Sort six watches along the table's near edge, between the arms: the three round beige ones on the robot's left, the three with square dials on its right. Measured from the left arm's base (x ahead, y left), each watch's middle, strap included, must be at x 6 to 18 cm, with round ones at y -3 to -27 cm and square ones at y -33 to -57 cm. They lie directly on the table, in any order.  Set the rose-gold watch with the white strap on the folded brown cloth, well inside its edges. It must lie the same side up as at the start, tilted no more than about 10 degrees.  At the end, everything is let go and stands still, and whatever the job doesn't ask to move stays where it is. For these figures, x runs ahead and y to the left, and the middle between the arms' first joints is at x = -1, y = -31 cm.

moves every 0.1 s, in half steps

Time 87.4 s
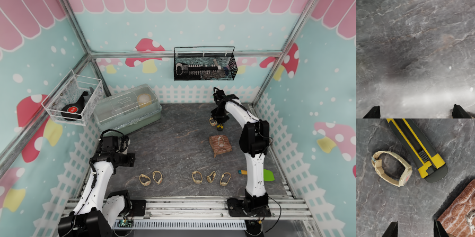C551 R563695403501597523552520417031 L430697338504591541600501490071

R488542575489584535495
R492536541490562527500
R495530518488542520500
R500522497488524511500
R502516496491514508500
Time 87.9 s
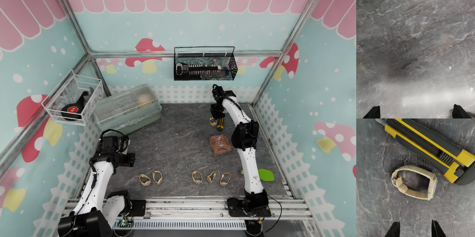C551 R561698413496597523520524405028 L430697338504591541600501490071

R503518492491508505500
R503518494493504504500
R503518497493502504500
R503518497493502504500
R504518499494502503500
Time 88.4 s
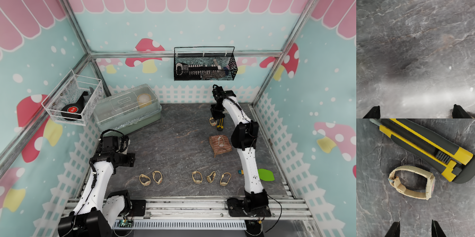C551 R561699412495598521518522404028 L430697338504591541600501490071

R503514497
R500508497
hold
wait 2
R501508501
R503514500
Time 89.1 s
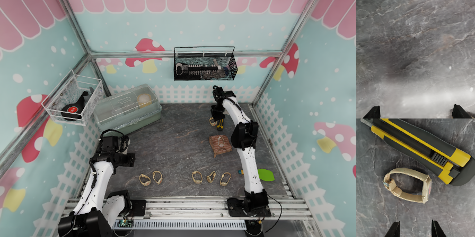C551 R561701411495598519517519403028 L430697338504591541600501490071

R507530499
R513536502
R511528509507498502500
R511510517514498503500
R505490523520498503500
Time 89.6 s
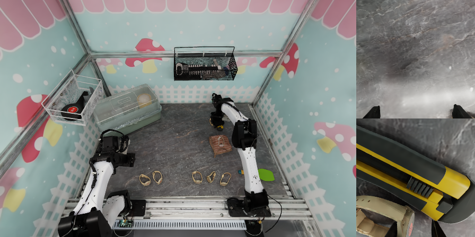C551 R564716408496599512516512402028 L430697338504591541600501490071

R501480524518496502500
R497468525518496502500
R498468521516496502500
R498468516513496502493
R501468510511496500493
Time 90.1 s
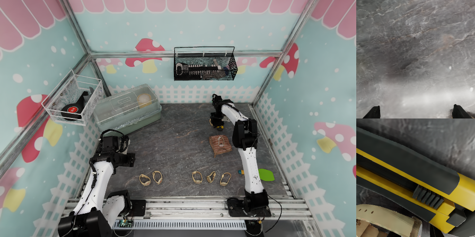C551 R563718410495599515516516403023 L430697338504591541600501490071

R500468508510496502495
R501468507508496500500
R501468507508496500500
R501468507508496500500
R501472507508498500493
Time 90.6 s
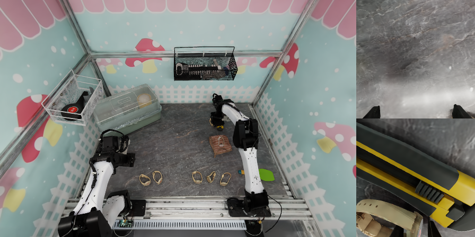C551 R563715410495598518517518403019 L430697338504591541600501490071

R500480506506498500493
R500494503503500500494
R500506500
R501508499
R501508499
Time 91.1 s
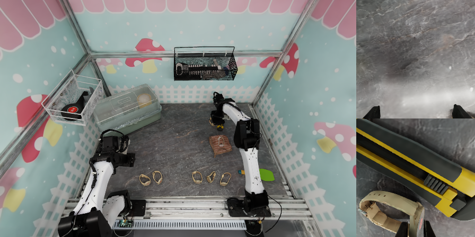C551 R563713411494598520518521404012 L430697338504591541600501490071

R501506499
R501504499
R501504499497500500495
R501504499497500500495
R501504499499500499495
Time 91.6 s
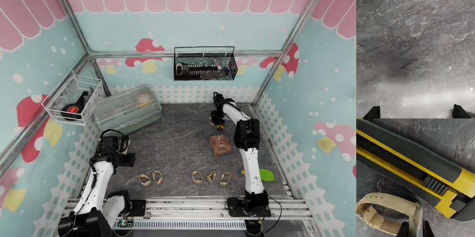C551 R564713411494598520517521404010 L430697338504591541600501490071

R500504500500500500495
hold
R500504500
hold
R500500500
R500494500
R497474497
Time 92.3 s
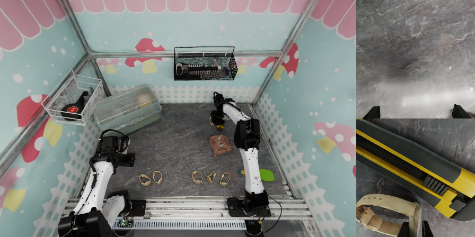C551 R564713411494598520517521404009 L430697338504591541600501490071

R493454498
R483436494500500500494
R473430490500500500495
R476450484496500498495
R476470478493502498493
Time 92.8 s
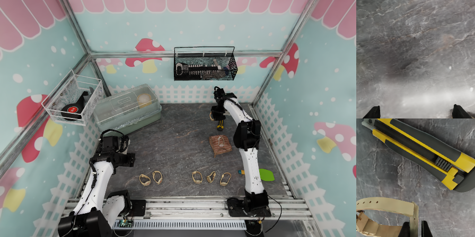C551 R562701412493597523518524404008 L430697338504591541600501490071

R483488480493502498493
R492504483493502498493
R497506489494502497493
R496506493
R496504493
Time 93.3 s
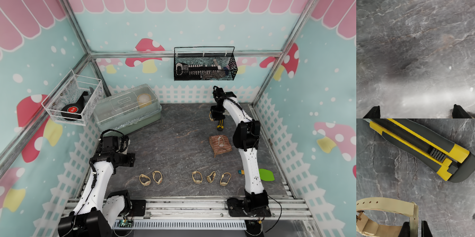C551 R561700410493598521518521404008 L430697338504591541600501490071

R496504496
R496504498
R497504500
R499506501
R500508500
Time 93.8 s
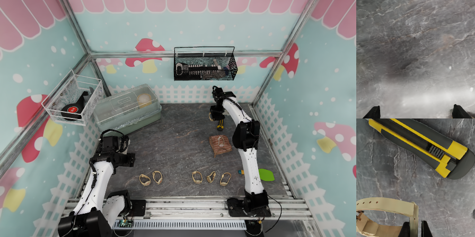C551 R560700410494598520517521404008 L430697338504591541600501490071

R503508500
R500506500
hold
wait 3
R496488493500498500493
R490478487500494500493
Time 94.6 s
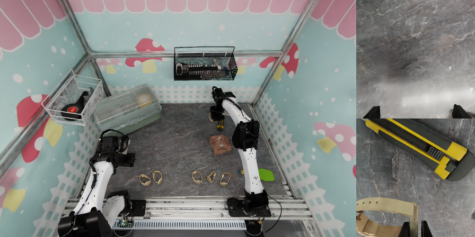C551 R560701410495598519518520404008 L430697338504591541600501490071

R470466454497478500493
R451452425497464500493
R429446388497446500493
R409432379504434504493
R401436376508428506493
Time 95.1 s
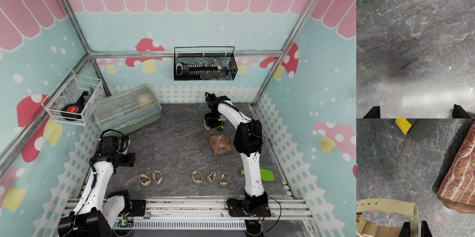C551 R549699390495599509542510410007 L430697338504591541600501490071

R399450378507426507493
R402466375504426507493
R405476372503426506493
R405480369501426504493
R405480369501426504493
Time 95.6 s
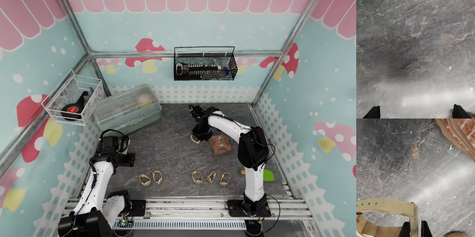C551 R530696362494600503579507439007 L430697338504591541600501490071

R407490368501428504493
R410502365500428503493
R414506364499430501493
R414506367500430503493
R415504368501430501493
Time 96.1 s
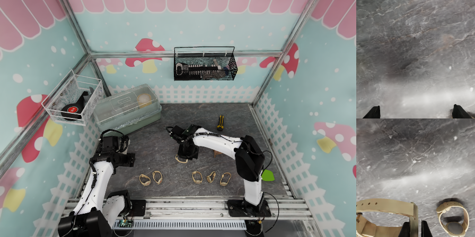C551 R510699334497600498599503483007 L430697338504591541600501490071

R419506370501432501493
R433516392501442501493
R447530415501452499493
R468550455501470499493
R485560484501484499493
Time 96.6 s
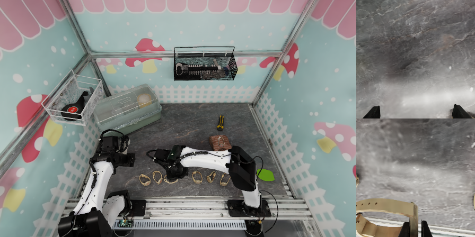C551 R498705313499600497599501517007 L430697338504591541600501490071

R496558501501494501493
R501556504
R501540504500496503505
R501528504
R501514504
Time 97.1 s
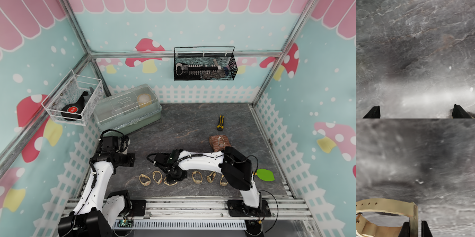C551 R497712313499600498598501518008 L430697338504591541600501490071

R504508502
R507508502
R510508499
R510508499
R510508499499498499508
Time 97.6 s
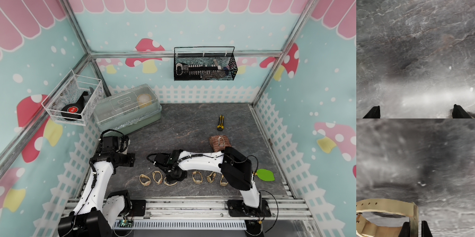C551 R497713313499600498598502519008 L430697338504591541600501490071

R508504500
hold
hold
hold
R501498501500500503519
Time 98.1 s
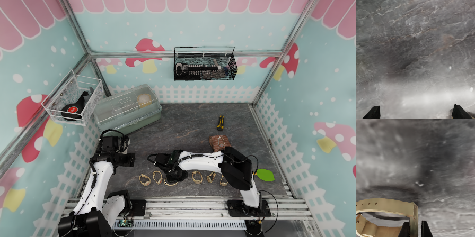C551 R498714313499600497598502520011 L430697338504591541600501490071

R501498501501500501519
R500496500501500501511
R492490500
R493490498
R494490500
R494490500
R494490503
R494490503
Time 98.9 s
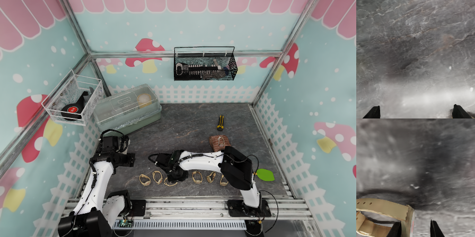C551 R499714313499600497598502520025 L430697338504591541600501490071

R496492501
R496494501
R497496503
hold
hold
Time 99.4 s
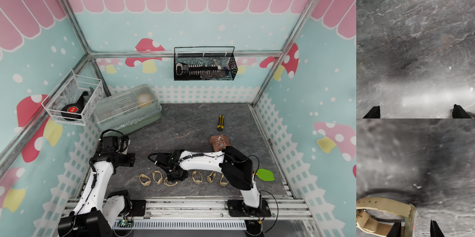C551 R498714314498600498598502520025 L430697338504591541600501490071

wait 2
R501496499
R501492499
R503472500
R504454499
R525432503
R548422507500502497500
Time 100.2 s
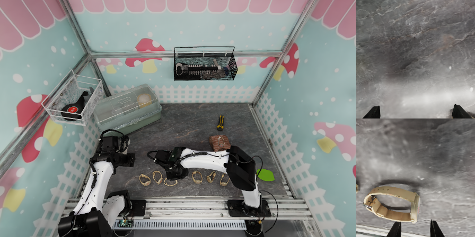C551 R498706314496600499598504519025 L430697338504591541600501490071

R594434515503504494509
R631454527504504493509
R665478530504504490511
R673490533506502489507
R668496533506498492510
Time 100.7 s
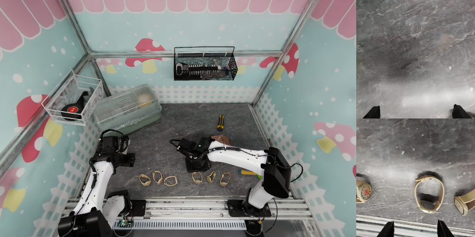C551 R524694321495600504599505512041 L430697338504591541600501490071

R662498533507496493507
R661502532507496493510
R661506532507494493507
R659512530506492494511
R658516529504490493508
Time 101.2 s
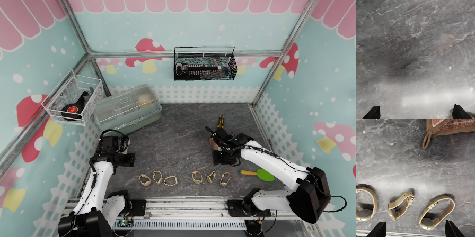C551 R558691330495599513600504504057 L430697338504591541600501490071

R652524529504486493510
R646530529503484494507
R627534525501480499508
R606532526503478503505
R560528523504476504500
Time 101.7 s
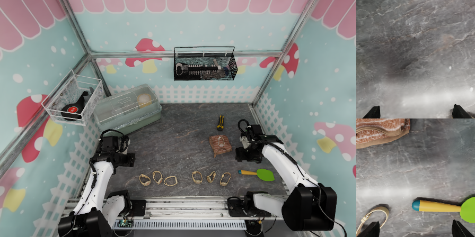C551 R590693335502599517600499499069 L430697338504591541600501490071

R527526516501476504500
R497526508498478507500
R490524504497486508500
R487524501497492508500
R489524500494494508500
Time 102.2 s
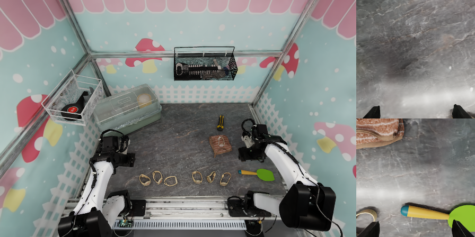C551 R593693337501598519600498507069 L430697338504591541600501490071

R487524498494496508500
R487522498494496508500
R490518498496496507500
R493510501
R496504501
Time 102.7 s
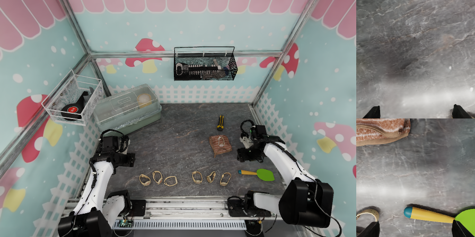C551 R591696337497599517600501509069 L430697338504591541600501490071

hold
hold
hold
hold
hold
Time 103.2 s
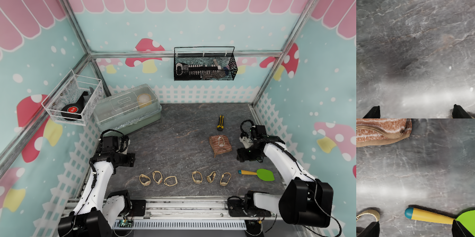C551 R591696337497599517600502509069 L430697338504591541600501490071

hold
hold
hold
hold
hold
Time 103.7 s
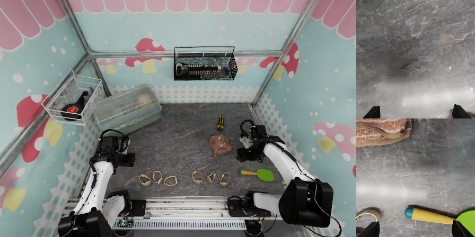C551 R591696337497599517600502509069 L430697338504591541600501490071

hold
hold
hold
hold
hold
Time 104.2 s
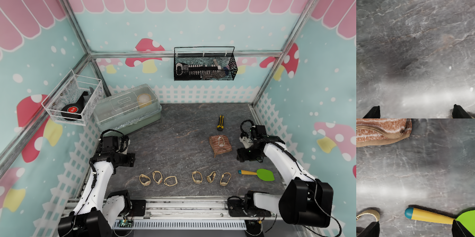C551 R591696337497599517600502509069 L430697338504591541600501490071

done
